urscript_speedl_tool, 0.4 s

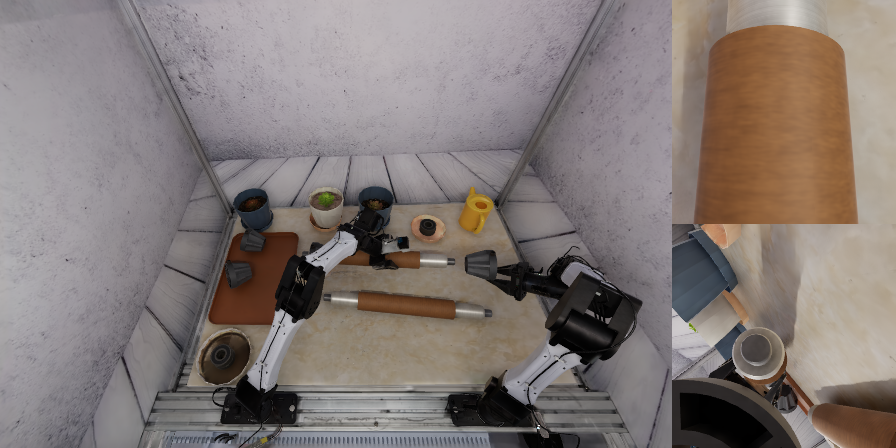R 440 807 459, -72 44 54, 0 77 -64, 27. L 160 852 559, 73 68 2, -13 17 -98, 60. Camera 924, -4 76 65, 100 5 0

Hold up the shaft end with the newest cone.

speedl(in_tool([0.000, 0.000, 0.000, 0.00, 0.00, 0.00]), a=5) # right
rq_move(255) # right
speedl(in_tool([0.001, 0.000, 0.000, 0.01, 0.00, -0.01]), a=5) # left
rq_move(200) # left
